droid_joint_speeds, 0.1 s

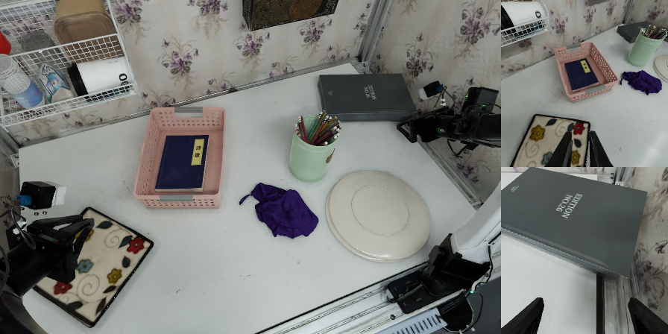R joints -42 106 55 2 -32 -30, 390 -512 56, 78 6 -62, 6 -100 -1, 87. L joints 37 73 72 -72 58 69, 267 337 271, 66 -56 -50, -64 -77 1, 15. Camera -50 161 779, 53 -20 -83, -36 -93 0

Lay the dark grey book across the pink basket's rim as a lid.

[0.06, 0.42, 0.31, 0.16, 0.04, 0.05, 0.01, 0.00, 0.00, 0.00, 0.00, 0.00, 0.00, 0.82]
